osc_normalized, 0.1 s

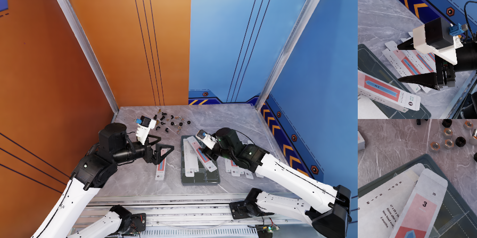R 257 -111 228, 67 42 -61, 68 -67 29, 65. L 187 74 376, 37 -86 -36, -75 -50 43, 95. Camera -123 35 847, 67 -4 -74, -10 -99 -3

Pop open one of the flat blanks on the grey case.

[-0.017, -0.012, -0.024, 0.017, 0.080, -0.075, -0.37, 0.000, 0.000, 0.000, 0.000, 0.000, 0.000, -0.98]
